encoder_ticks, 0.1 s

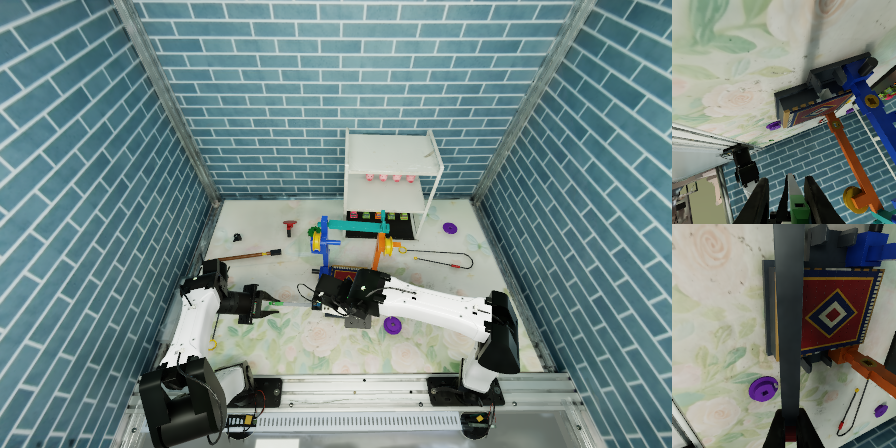R joints 69 101 91 -75 20 -19, 179 -5 160, 35 -4 -94, 93 -5 35, 10. L joints 15 67 45 -69 49 -64, 192 224 138, 19 -73 -66, 94 -6 33, 26. Camera -122 58 892, 63 -1 -78, -1 -100 0
2832,3197,3086,1196,2280,1836,10,2216,2811,2565,1266,2604,1325,26

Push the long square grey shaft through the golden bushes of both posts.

2832,3197,3086,1196,2280,1836,0,2206,2811,2561,1301,2616,1295,25
